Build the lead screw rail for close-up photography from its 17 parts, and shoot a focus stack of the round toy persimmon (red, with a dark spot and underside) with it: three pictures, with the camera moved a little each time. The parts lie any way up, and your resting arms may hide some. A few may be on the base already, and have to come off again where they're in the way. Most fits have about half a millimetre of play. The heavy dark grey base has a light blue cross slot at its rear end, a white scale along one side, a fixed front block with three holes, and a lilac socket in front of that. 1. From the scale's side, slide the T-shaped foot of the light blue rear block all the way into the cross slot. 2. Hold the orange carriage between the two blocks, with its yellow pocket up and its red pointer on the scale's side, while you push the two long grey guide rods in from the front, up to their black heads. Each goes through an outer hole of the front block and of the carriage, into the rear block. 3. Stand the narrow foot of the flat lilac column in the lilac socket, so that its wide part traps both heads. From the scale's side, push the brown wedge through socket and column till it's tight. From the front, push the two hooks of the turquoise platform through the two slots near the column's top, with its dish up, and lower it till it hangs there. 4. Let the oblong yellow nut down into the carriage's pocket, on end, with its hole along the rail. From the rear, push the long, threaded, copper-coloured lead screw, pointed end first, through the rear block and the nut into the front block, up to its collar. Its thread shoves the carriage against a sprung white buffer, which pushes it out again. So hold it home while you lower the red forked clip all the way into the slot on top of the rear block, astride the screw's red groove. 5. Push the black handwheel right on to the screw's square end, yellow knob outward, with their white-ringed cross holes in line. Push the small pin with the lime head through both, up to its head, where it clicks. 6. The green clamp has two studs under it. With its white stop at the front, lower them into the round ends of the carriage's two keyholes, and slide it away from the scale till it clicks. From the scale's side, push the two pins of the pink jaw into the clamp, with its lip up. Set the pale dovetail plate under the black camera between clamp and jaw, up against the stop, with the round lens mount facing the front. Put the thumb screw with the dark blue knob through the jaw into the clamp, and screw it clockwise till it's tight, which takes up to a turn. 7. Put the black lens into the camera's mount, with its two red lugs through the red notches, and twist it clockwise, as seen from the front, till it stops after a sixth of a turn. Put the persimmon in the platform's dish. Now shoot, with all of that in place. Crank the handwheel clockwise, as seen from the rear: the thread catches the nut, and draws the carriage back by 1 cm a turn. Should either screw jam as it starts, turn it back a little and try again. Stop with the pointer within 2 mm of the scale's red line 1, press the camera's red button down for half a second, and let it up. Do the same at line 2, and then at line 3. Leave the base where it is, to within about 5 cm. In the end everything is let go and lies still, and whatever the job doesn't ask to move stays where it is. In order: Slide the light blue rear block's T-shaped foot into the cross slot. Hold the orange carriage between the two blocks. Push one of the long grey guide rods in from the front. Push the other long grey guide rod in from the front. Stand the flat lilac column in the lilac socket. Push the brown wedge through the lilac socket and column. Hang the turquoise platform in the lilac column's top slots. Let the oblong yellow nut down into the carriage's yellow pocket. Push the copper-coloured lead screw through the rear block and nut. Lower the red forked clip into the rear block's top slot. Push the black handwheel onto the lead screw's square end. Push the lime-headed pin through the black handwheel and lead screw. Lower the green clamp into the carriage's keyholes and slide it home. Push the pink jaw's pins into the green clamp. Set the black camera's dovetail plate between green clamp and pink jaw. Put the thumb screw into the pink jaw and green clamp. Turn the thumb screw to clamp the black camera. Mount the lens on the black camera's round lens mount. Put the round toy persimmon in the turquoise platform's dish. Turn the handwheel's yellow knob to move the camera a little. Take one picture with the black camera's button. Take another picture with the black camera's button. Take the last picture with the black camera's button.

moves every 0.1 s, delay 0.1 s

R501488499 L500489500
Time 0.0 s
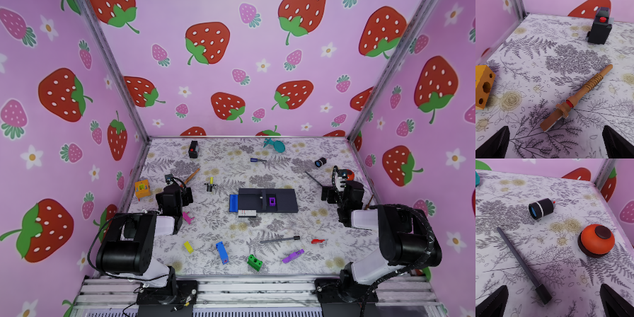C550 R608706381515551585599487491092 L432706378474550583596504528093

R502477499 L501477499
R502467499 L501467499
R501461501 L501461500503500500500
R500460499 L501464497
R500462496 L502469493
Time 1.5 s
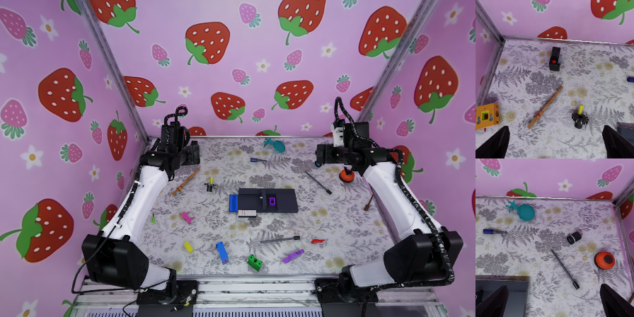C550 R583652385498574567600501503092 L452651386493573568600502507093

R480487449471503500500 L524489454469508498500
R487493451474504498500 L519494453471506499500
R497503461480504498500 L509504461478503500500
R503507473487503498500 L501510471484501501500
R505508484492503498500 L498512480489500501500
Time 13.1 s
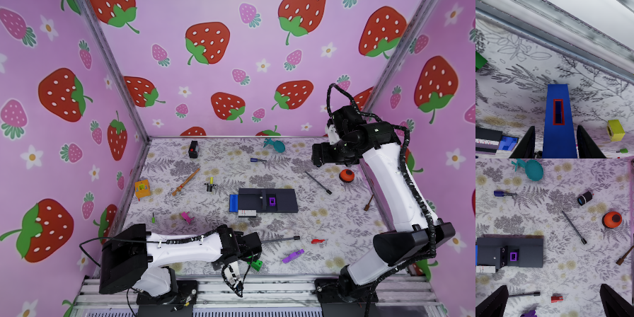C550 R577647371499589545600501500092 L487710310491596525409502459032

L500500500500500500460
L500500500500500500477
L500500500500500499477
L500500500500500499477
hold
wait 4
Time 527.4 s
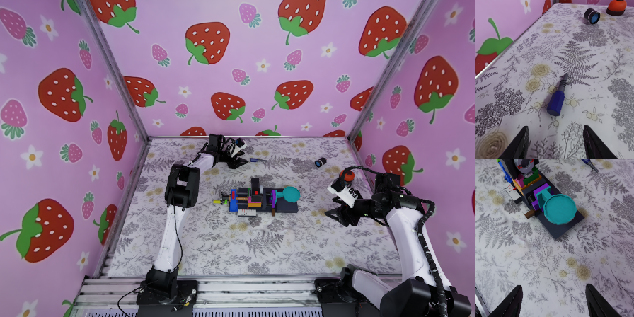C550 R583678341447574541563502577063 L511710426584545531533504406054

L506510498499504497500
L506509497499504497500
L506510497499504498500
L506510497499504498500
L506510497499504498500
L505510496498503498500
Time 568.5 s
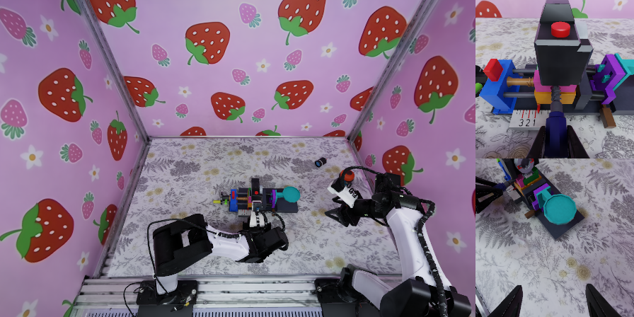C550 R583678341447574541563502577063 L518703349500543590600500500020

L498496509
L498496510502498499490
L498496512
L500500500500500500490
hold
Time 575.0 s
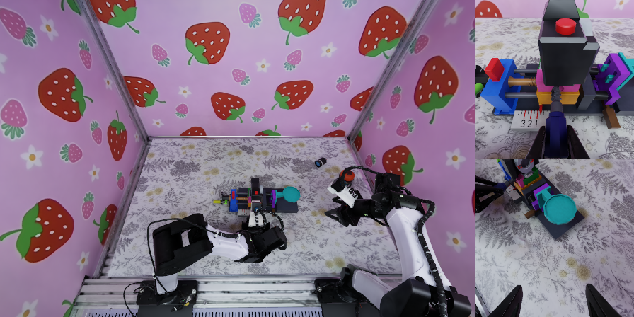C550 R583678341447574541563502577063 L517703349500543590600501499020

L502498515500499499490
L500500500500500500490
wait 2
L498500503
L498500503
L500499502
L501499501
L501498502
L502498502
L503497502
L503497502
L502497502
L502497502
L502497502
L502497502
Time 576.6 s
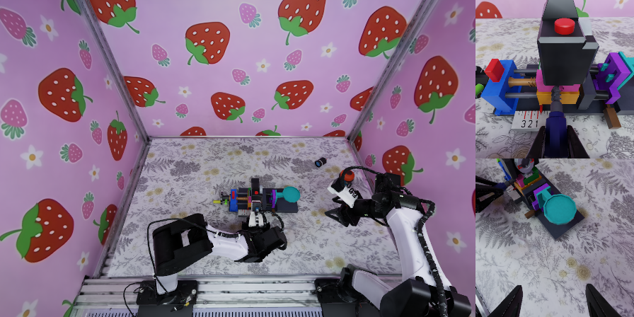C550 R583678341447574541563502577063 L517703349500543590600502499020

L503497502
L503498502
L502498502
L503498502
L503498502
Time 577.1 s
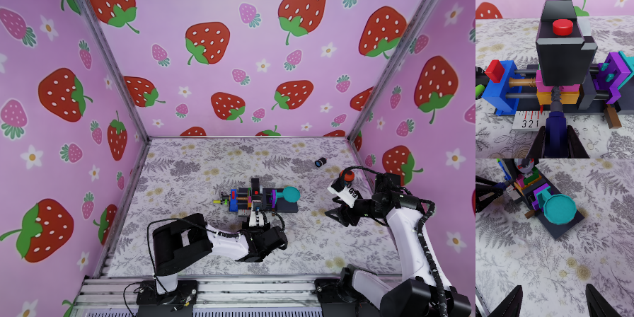C550 R583678341447574541563502577063 L517703349500544590600502499020

L502498502
L502498502
L502498501
L502498501
L502498501
L502499501
L502498501
L502499501
L502499501
L502499500
L502499500
L502499500
L502499500
L502499499
L502499499
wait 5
L499500500500500495490
L497502501499499490490
L496502501499499486490
L494503499499499486490
L494502496499500482490
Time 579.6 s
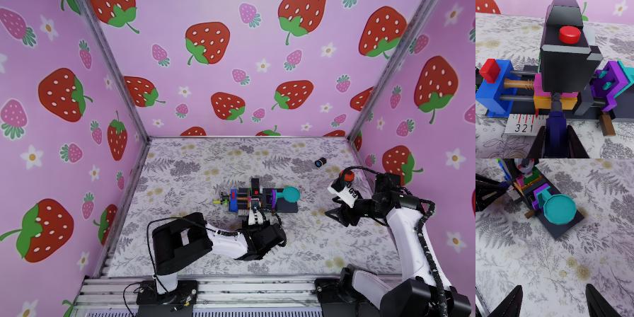C550 R583678341447574541563502577063 L518703351503543590599490501020

L494502496499501479490
L494501496499501476490
L494501497499501475490
L494502497499501475490
L494502498499501474490
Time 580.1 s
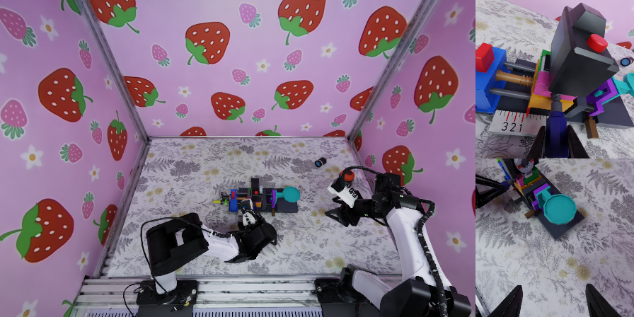C550 R583678341447574541563502577063 L518703352517540590592461500020

L494503498499501474490
L494504498499501475490
L494504498499500475490
L495503498499500474490
L497501498500499481490
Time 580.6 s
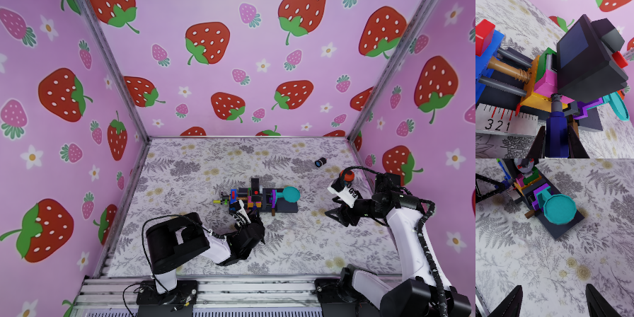C550 R583678341447574541563502577063 L518703352530533589574433500020

L499499497500500489490
L499500496500500495490
L498501496
L498501496
L498501496
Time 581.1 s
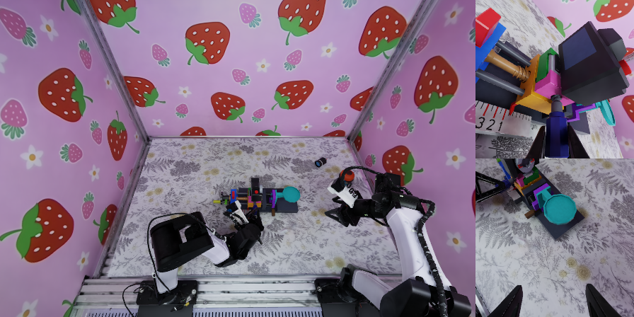C550 R583678341447574541563502577063 L518702352532531590568426501020

L498501496
L498501496
L497501496
L500500500
L500500500
hold
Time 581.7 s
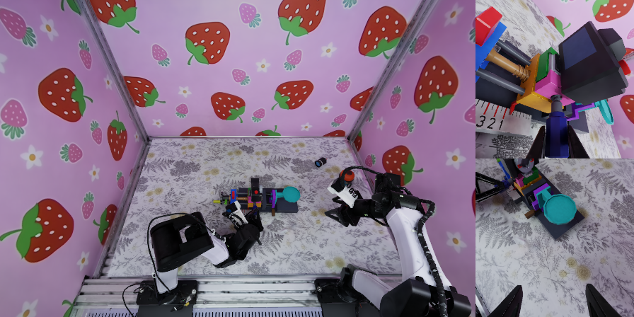C550 R583678341447574541563502577063 L518702352533530589567426501020

hold
L499501503500500495490
L498502505500500490490
L497502507500500486490
L496501509500499484490
L496500510500499483490
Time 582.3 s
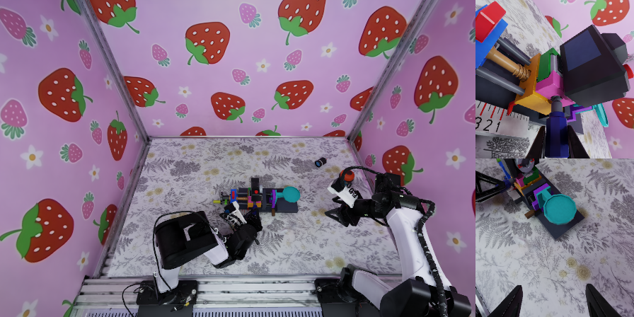C550 R583678341447574541563502577063 L518702353536526589558418500020

L496499511500498482490
L495499508500499487490
L496498506500498492490
L496497505500498496490
L496497505500498498490
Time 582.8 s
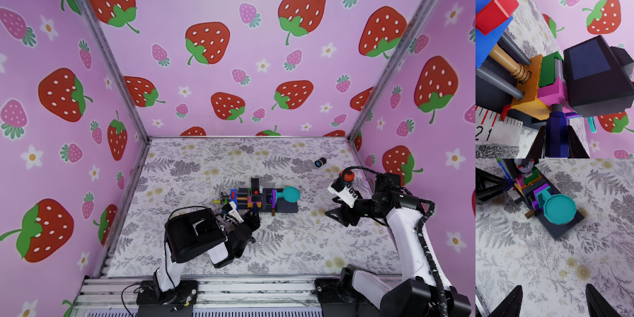C550 R583678341447574541563502577063 L518702355540521589545411501020

L496497505
L496497505
L496497505
L496497505
L496497504
L497498504
L497498504
L497498504
L497498504
L501496503501498507490
L506495502502498515490
L505494504502497523490
L504493505503497527490
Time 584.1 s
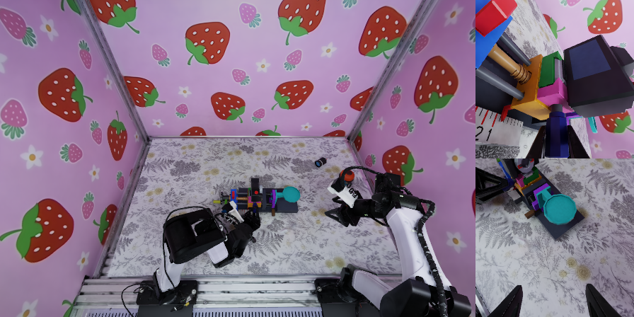C550 R583678341447574541563502577063 L518702355537524590552414501020

L503493505502498529490
L503493505502498530490
L503492505502498531490
L503492504502498531490
L502492504502499531490
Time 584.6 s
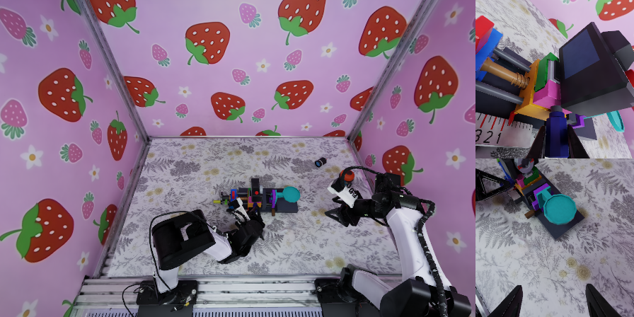C550 R583678341447574541563502577063 L518703355526534590577436502020

L502492504502499531490
L502493504501500532490
L502495503501500532490
L502495503501500532490
L502495503501500531490
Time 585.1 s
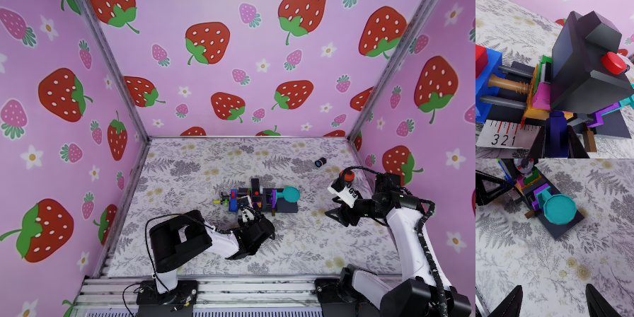C550 R583678341447574541563502577063 L518703355513541590594467502020

L502495503501500531490
L502495503501499531490
L503495503502499531490
L503495502502499531490
L503495502502500530490
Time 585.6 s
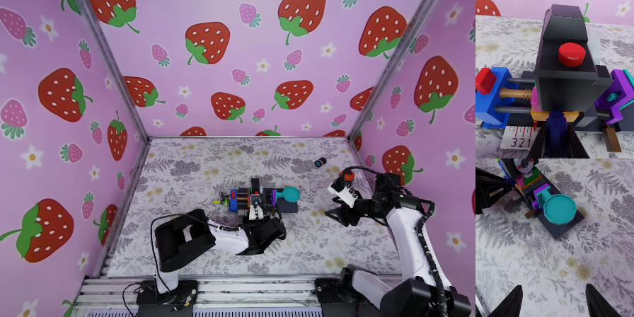C550 R583678341447574541563502577063 L518703356497543590600502502020

L503494502501500530490
L503494502501500530490
L503494502501500530490
L503495502502500530490
L503495502502500530490
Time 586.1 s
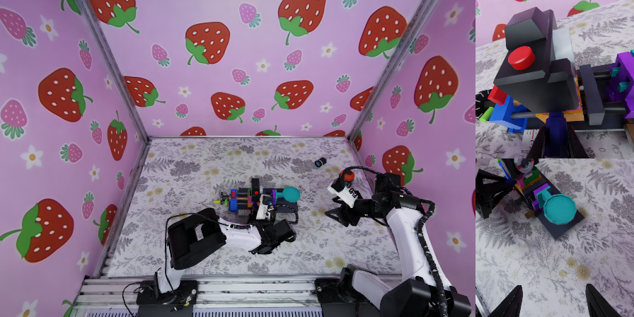C550 R583678341447574541563502577063 L518703356483540590593537502020

L503495501502500530490
L503494501501500530490
L503494501501500529490
L503494501502500528490
L503495501502500529490
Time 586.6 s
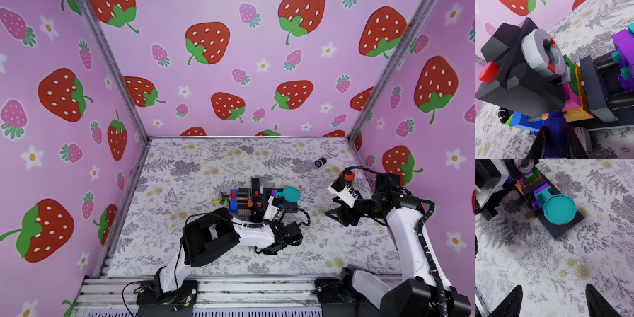C550 R583678341447574541563502577063 L518703356470532590575566502020

L503495501502500530490
L503495500503501530490
L503495500503501529490
L503495500503502529490
L503495500503502530490
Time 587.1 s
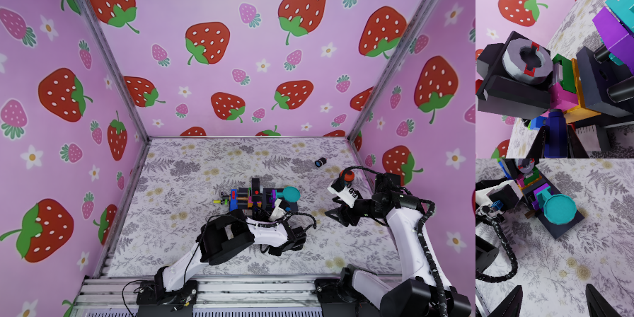C550 R583678341447574541563502577063 L518703356461520590548588501020

L501497501503502523490
L498499501502502516490
L496501502502502510490
L497501502502502508490
L497501502502502508490
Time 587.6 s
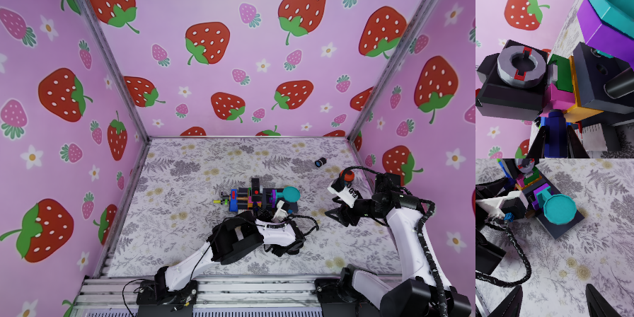C550 R583678341447574541563502577063 L518703356458515589537593502020

L497501502502502508490
L497501502502502508490
L496501502502502509490
L496501502502502509490
L497501502502502509490
L497501502502502508490
L497501502502502508490
L499501501501501504490
L500500500500500501490
L500500500500500501525
L499500500500500501525
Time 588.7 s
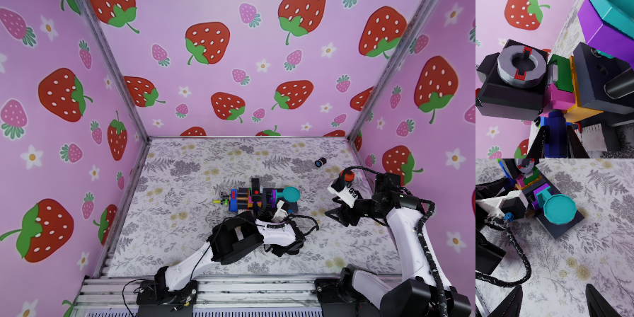C550 R583678341447574541563502577063 L518703356458516589539592502023

L499499500499500502522
L497497496498501507500
L496496493497501510500
L495496493496502511500
L495496493496502511500
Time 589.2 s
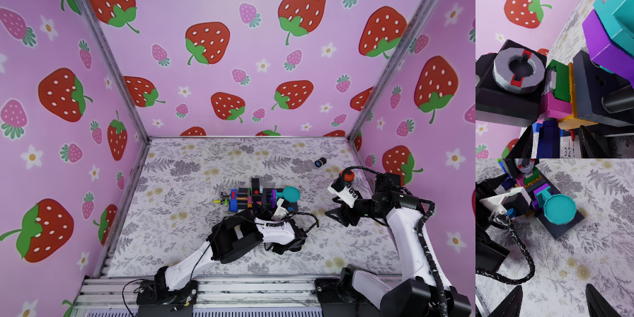C550 R583678341447574541563502577063 L519704358458516589546589506045

L495497494496501511500
L494497495497501510500
L495497496497501508500
L497499497498501506500
L498500497499501504500
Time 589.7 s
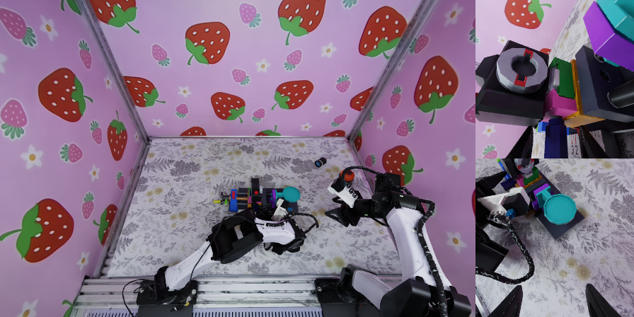C550 R583678341447574541563502577063 L518703358457516589540591503045

L498500497499500503500
L499501498
L500502499
L501502500
L501503500
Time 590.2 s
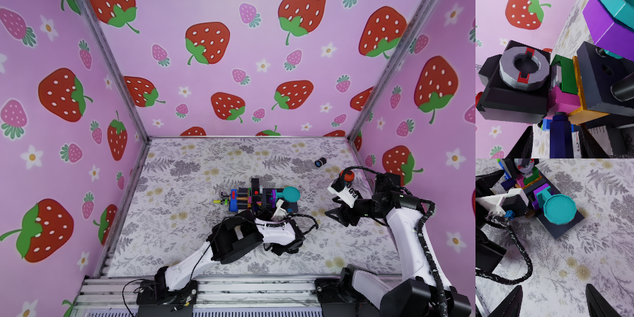C550 R583678341447574541563502577063 L517702357457515589537593502045

L501503500
L501503500
L501502500
hold
hold
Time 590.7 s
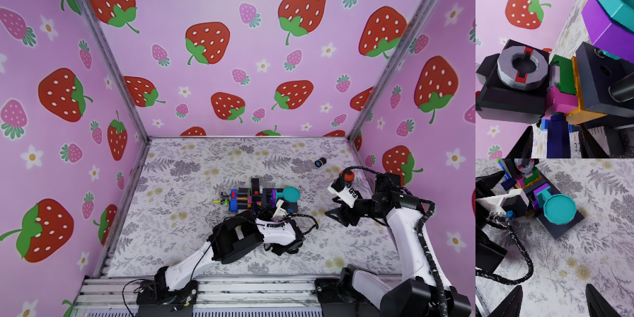C550 R583678341447574541563502577063 L518703357457515589538593503045

hold
hold
L501500498502501495491
L502498496505501489491
L504497494507502484495
L506491494508502479500
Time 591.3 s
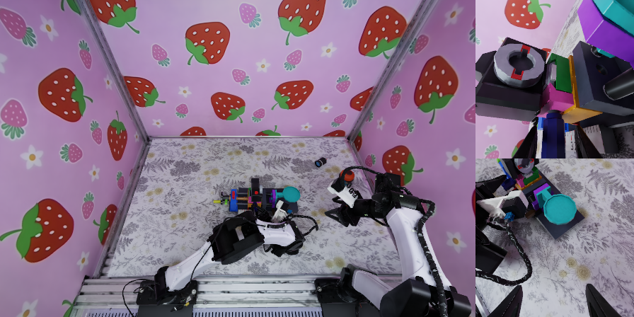C550 R583678341447574541563502577063 L518705356458515590541591504037

L509486496509502475500
L511482497510502472500
L511484496509502472500
L510486496509502472500
L510487496508501472500
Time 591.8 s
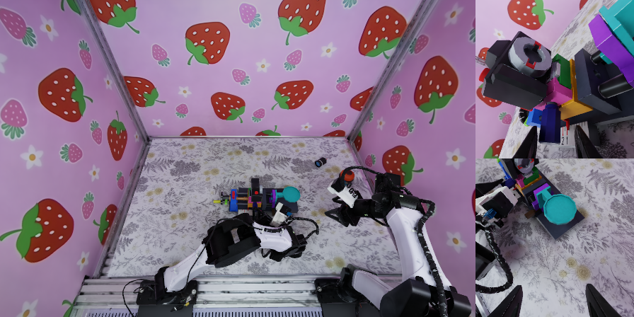C550 R583678341447574541563502577063 L520704353465517592563577510037

L511487497508501471500
L511487496508501471500
L510488495508502471500
L511488495507502471500
L510488495507502470500
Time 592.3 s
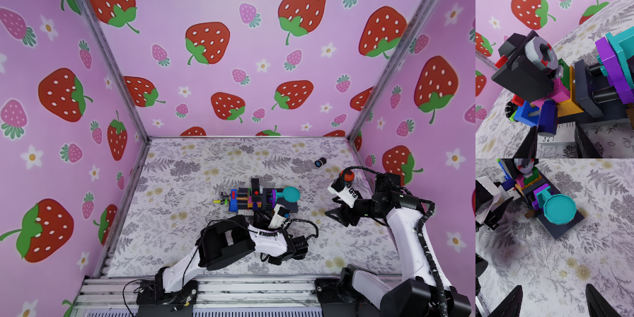C550 R583678341447574541563502577063 L523703351472518594581557513037

L510487497506501470500
L510487496506501470500
L510488496505501470500
L508489495505502470500
L507489495505502470500
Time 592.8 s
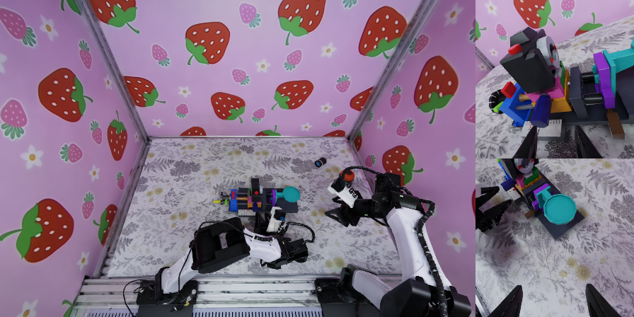C550 R583678341447574541563502577063 L524703348478519596593535514037

L507488496504502470500
L509487496504502469500
L509487496504502469500
L508488495504502469500
L507488495503502469500
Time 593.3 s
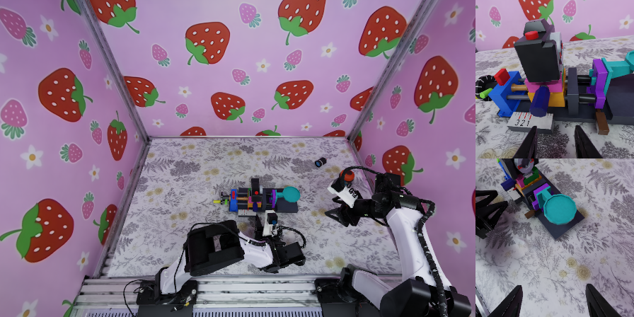C550 R583678341447574541563502577063 L524703346485520597599509513037

L506488495503502469500
L505487496503503468500
L505487496503503468500
L504487496503503468500
L505486496502503468500
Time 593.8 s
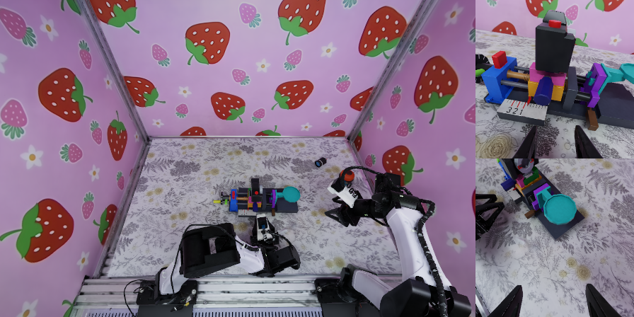C550 R583678341447574541563502577063 L523705344493520598598483511037

L504485495502504468500
L503485496502504468500
L502485496502504467500
L502484497501504467500
L501483496501504467500
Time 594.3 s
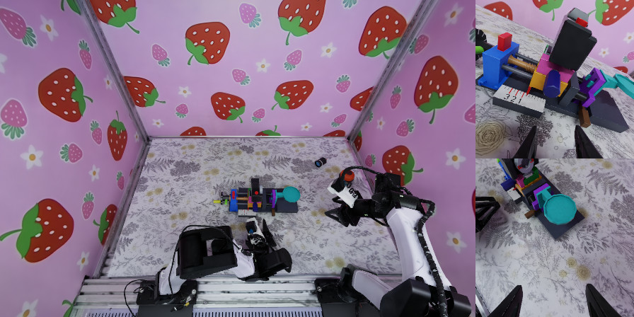C550 R583678341447574541563502577063 L521706342501520598590457508037

L500482498501504467500
L498483498501504467500
L495485501501504468500
L493485503501504468500
L492485504501504468500
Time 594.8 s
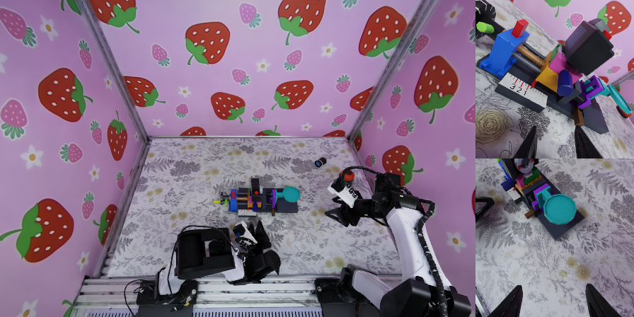C550 R583678341447574541563502577063 L517706340510519598575434506037

L492485505501505469500
L491486509501505469500
L491487511501506470500
L497487515501506475500
L503485516502505480500
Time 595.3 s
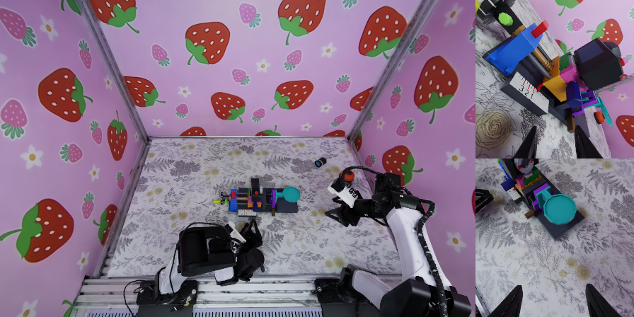C550 R583678341447574541563502577063 L512707343517517597555416505037

L508483515503505484500
L508485513503505487500
L507486512503504489500
L507486511503504490500
L505486508503503492500
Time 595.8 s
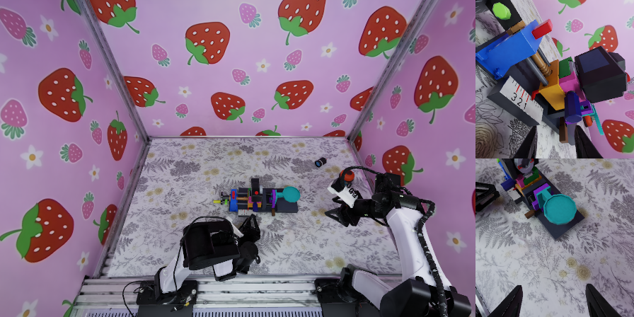C550 R583678341447574541563502577063 L513706347521515597545411504037

L506485504503504493500
L506484500503504493500
L505484500503503494500
L504484501503503494500
L503485502503502494500
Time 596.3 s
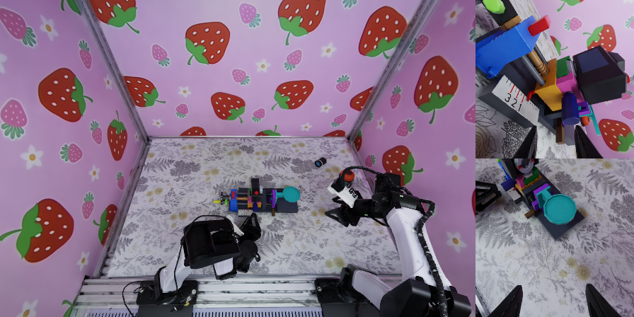C550 R583678341447574541563502577063 L514705348523515596544410503037

L503485502503502494500
L503484502503502494500
L503484502503502494500
L503486501503502495500
L502487501503501496500
L500490501502501497500
L499494501
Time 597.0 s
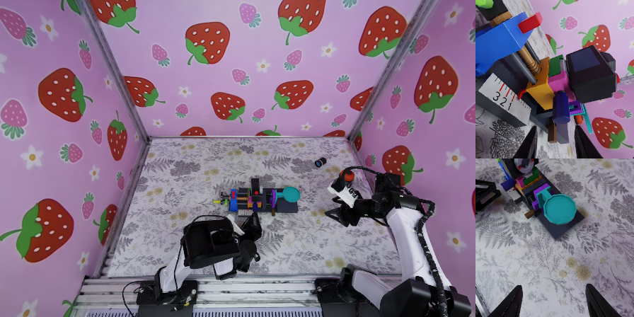C550 R583678341447574541563502577063 L516702348525511596539408500037

L498498501
L498502500
L498503500
L499503500
L499502500
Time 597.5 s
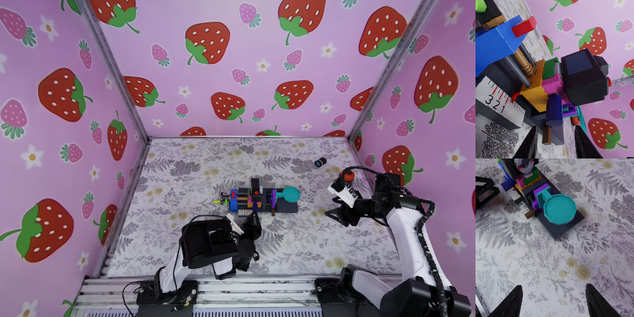C550 R583678341447574541563502577063 L515701348526510596539408500037

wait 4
L501503502499499501500
L502505505
L503505506498499501500
L505504507
L506504507
L506503506
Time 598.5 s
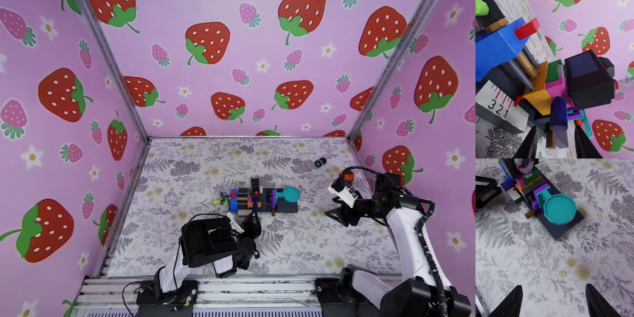C550 R583678341447574541563502577063 L515702350524512596541409501037

L506503507
L506504508499500500500
L505504507
L505505507
L505506507
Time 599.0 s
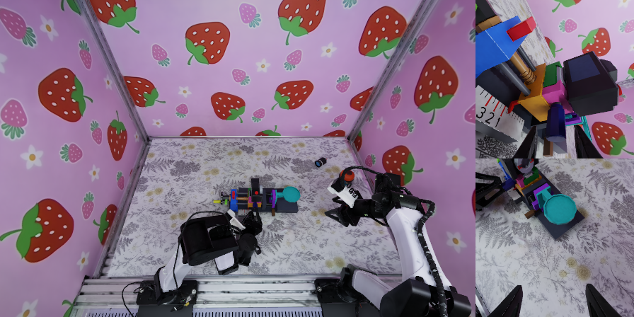C550 R583678341447574541563502577063 L516702353524512596540408502037

L505506507
L506507507
L506508507
L505508506
L504507504
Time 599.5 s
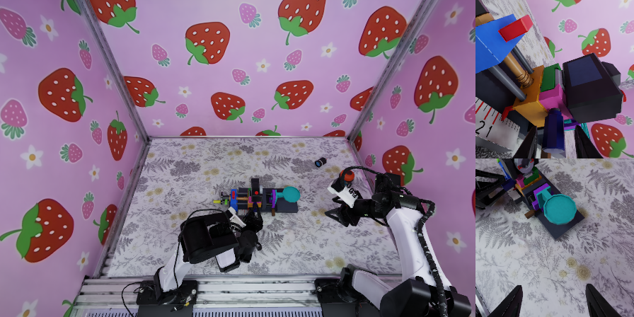C550 R583678341447574541563502577063 L517702355524512596539408502037

L504505502500501501500
L504505501
L504505501
L503505502
L503505502
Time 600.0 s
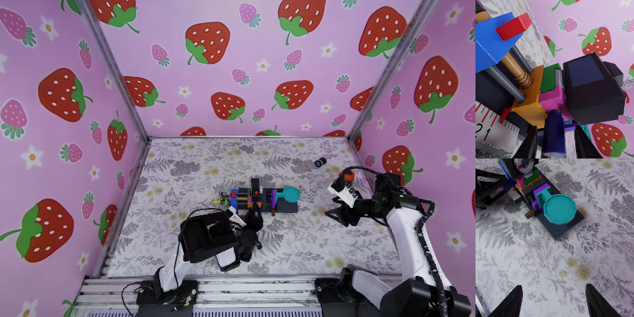C550 R583678341447574541563502577063 L517702356524512596540408502037

L503504502
L503504501
L503503501
L502501500
hold
hold
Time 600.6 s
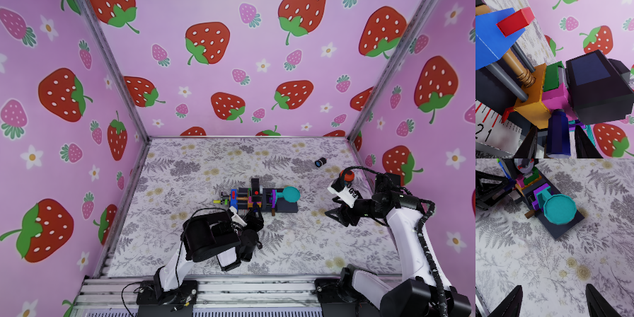C550 R583678341447574541563502577063 L518703356525512596540408501037

hold
hold
L500500500500500500463
L500500500500500500463
L500501500500500500480
